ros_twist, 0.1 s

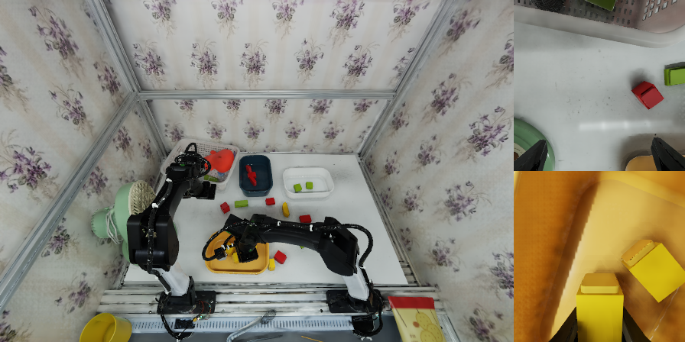R 153 113 43, -8 26 -96, 95 31 1, 31. L 369 287 141, 26 -1 -97, -5 -100 0, 89. Camera -123 64 889, 64 -1 -77, -1 -100 1

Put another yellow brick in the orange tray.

right_twist: {linear: {x: -0.001, y: -0.001, z: -0.025}, angular: {x: 0.00, y: 0.00, z: 0.00}}
right_gripper: {position: 0.000}
left_twist: {linear: {x: 0.000, y: 0.000, z: 0.000}, angular: {x: 0.00, y: 0.00, z: 0.00}}
left_gripper: {position: 0.089}
